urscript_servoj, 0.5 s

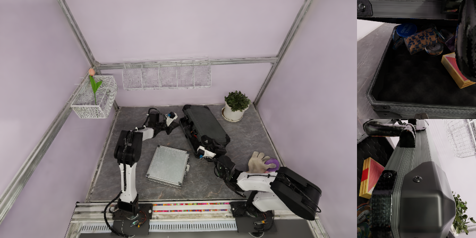R joints 48 78 15 54 36 -58, 304 -127 149, 98 17 -12, 18 -42 89, 49. L joints -12 125 78 14 50 27, 491 64 85, 34 -87 -36, -93 -37 2, 0. Camera -109 40 890, 63 2 -78, -1 -100 -3
servoj([0.8292, 1.3609, 0.2683, 0.9404, 0.6359, -1.0183]) # right
rq_move(118) # right
servoj([-0.2168, 2.1885, 1.3554, 0.2389, 0.8809, 0.4737]) # left
rq_move(254) # left

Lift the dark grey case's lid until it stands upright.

servoj([0.8310, 1.3278, 0.2439, 0.9283, 0.6494, -1.0149]) # right
rq_move(132) # right
servoj([-0.2168, 2.1885, 1.3603, 0.2389, 0.8821, 0.4736]) # left
rq_move(255) # left
